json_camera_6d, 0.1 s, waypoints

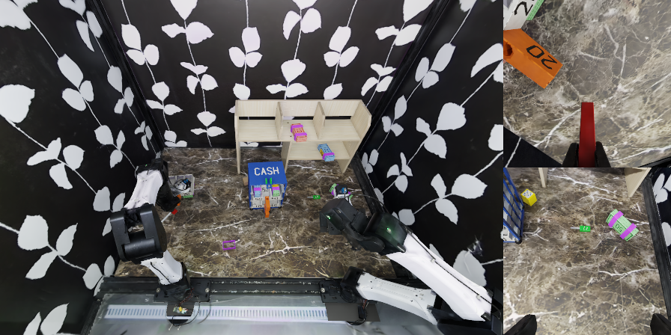R 291 163 696, 13 -5 99, 99 -9 -13, 93. L -341 172 860, -7 65 76, 77 52 -37, 12. Camera 883, 1 -64 -77
{"right": {"position": [0.291, 0.163, 0.696], "rotation": [-0.096, -0.995, -0.038, 0.987, -0.091, -0.132], "gripper": 0.093}, "left": {"position": [-0.341, 0.172, 0.860], "rotation": [0.637, -0.554, 0.537, 0.768, 0.522, -0.372], "gripper": 0.012}}

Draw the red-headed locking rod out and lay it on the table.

{"right": {"position": [0.291, 0.163, 0.696], "rotation": [-0.092, -0.995, -0.037, 0.988, -0.087, -0.131], "gripper": 0.093}, "left": {"position": [-0.352, 0.190, 0.877], "rotation": [0.653, -0.526, 0.545, 0.752, 0.532, -0.388], "gripper": 0.000}}
